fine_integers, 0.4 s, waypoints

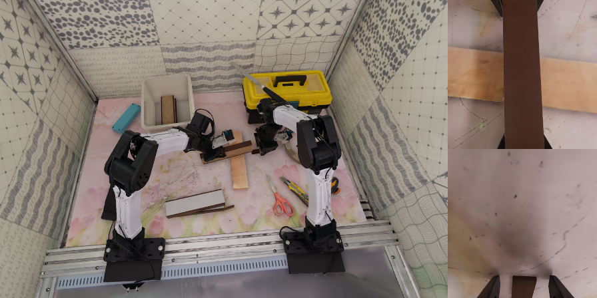R 387 -174 17, -3 14 -99, -98 -22 0, 45. L 355 -6 50, 12 -63 -76, -98 -18 -1, 22. Camera -158 9 920, 52 -2 -85, -4 -100 0
38713,-17369,1730,-23793,18990,1739,4480,35523,-583,4956,19948,-16672,7355,2194

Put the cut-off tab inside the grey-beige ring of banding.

38834,-17148,1228,-23795,18932,1704,4517,35526,-562,4951,19951,-16668,7353,0
